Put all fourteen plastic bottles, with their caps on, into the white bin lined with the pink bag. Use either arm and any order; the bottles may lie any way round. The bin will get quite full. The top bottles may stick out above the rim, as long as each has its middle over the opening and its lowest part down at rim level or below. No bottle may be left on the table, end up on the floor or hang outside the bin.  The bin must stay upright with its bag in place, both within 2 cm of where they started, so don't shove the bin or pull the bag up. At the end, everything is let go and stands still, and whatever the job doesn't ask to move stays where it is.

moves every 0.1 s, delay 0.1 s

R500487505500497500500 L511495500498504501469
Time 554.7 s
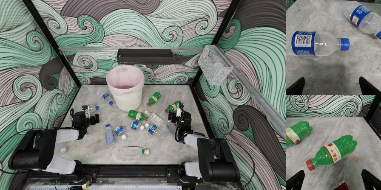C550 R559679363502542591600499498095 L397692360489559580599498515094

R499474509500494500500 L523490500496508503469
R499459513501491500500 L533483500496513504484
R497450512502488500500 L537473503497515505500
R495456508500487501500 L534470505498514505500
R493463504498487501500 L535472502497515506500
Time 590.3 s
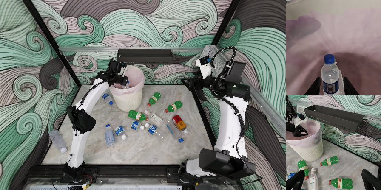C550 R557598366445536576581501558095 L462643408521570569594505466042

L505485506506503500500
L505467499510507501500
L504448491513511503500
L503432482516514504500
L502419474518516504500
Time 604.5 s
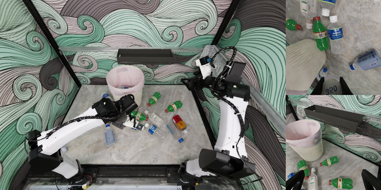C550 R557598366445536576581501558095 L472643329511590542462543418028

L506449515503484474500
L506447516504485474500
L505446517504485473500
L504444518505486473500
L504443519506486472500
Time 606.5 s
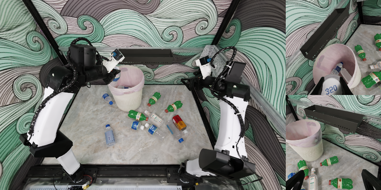C550 R557598366445536576581501558095 L466585366544542579563548439028

L511492541505498486500
L510501542503497487500
L511507542501497487500
L511512544499496487500
L511522545497496488500
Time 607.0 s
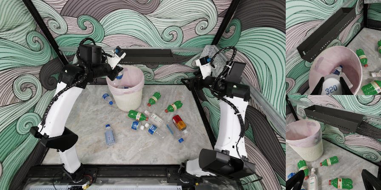C550 R557598366445536576581501558095 L467590377543542580571539441028

L511528545495496489500
L510527543495496489500
L510518536498497490500
L509519535498497490500
L508519533498497490500
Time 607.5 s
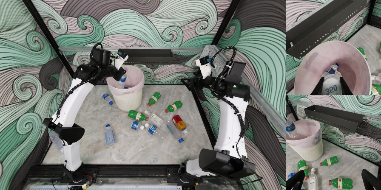C550 R557598366445536576581501558095 L468605388540552575576526441028

L508523536498496490500
L508521534499497491500
L509527534497497492500
L509531533496496492500
L509536535495496492500
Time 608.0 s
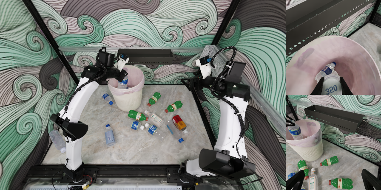C550 R557598366445536576581501558095 L468616394538558572581517444028

L508527531498497492500
L508526529498496492500
L509526528498496492500
L511535530496496492500
L510531527497497493500
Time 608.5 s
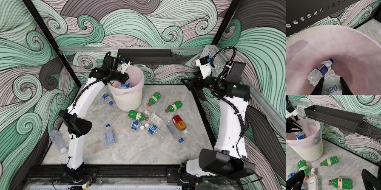C550 R557598366445536576581501558095 L469629400536564567585508447028

L511532524497496493500
L512530520497496493500
L512521518499497493500
L513528517497497495514
L513533516496498496500
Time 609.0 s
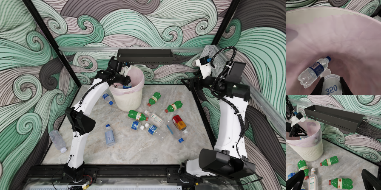C550 R557598366445536576581501558095 L471639403535569564588500452033

L511524515498498496509
L509512512501499496500
L505492510505499494500
L502479510507499493500
L496462506508498491500
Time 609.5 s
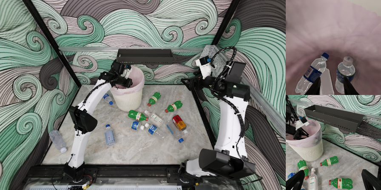C550 R557598366445536576581501558095 L471645404533572561589497454041

L491445501511496490500
L489430491512496489500
L485420484512494489500
L484429480510494490500
L485445480506494492500
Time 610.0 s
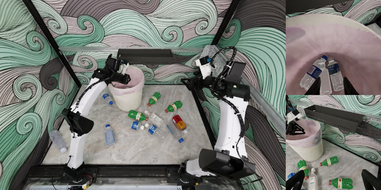C550 R557598366445536576581501558095 L468626398536564567591493458041

L490468490504496495500
L494486499502497497500
L498493505503498498500
L499491507504499498500
L499489509505499498500
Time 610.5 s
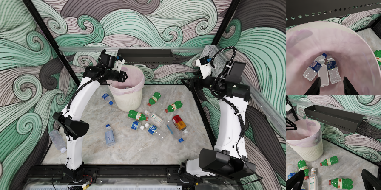C550 R557598366445536576581501558095 L466621393536565567591490461041

L500489509506499497500
L500491510505499498500
L500496509504499498500
L500497506503499499500
L500498505
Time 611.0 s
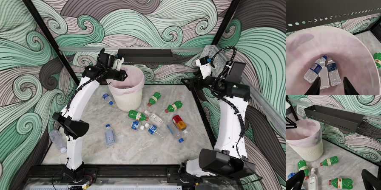C550 R557598366445536576581501558095 L465618395537561570592490461041

L500501502
L500502501
L500503500
hold
hold
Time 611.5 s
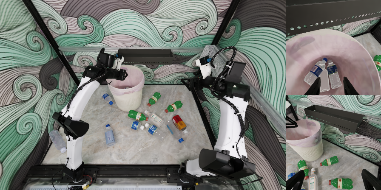C550 R557598366445536576581501558095 L465618396537560571592490461041

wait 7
L494492489500499499500
L489483480500498499500
L482476469500496498500
L477465463502495497500
L476467462502495497500
L475474463501495497500
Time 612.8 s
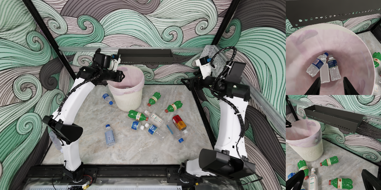C550 R557598366445536576581501558095 L460612386535561572593488465041

L475486464498495498500
L481496472496496499500
L481503472495495499522
L480509470493495500522
L478520467490494500511
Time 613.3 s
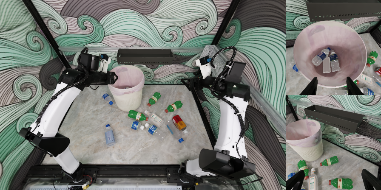C550 R557598366445536576581501558095 L451610374531563571595485472062

L477522467489493500500
L484517476491495500500
L486524480490495500500
L487531483488494500500
L486538481486494501500
